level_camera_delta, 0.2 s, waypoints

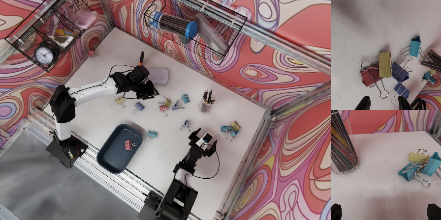R 214 965 164, 60 34 72, 77 -1 -64, 94. L -59 936 383, 61 79 -1, 77 -60 21, 29. Camera 1037, 0 95 30, 100 0 0

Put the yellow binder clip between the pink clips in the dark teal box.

R500500500 L500496508496491497501
